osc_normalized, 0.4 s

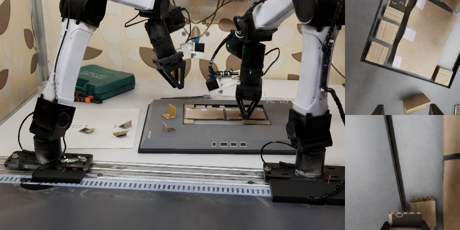R 237 -170 69, 4 6 -100, 100 -7 3, 25. L 323 27 119, -6 -35 -94, -88 -42 21, 42. Camera -973 -93 534, 93 10 -37, 10 -99 0

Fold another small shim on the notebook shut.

[0.027, 0.045, -0.116, -0.055, 0.065, 0.103, 0.49, -0.124, 0.318, -0.047, 0.052, 0.157, 0.209, 0.10]
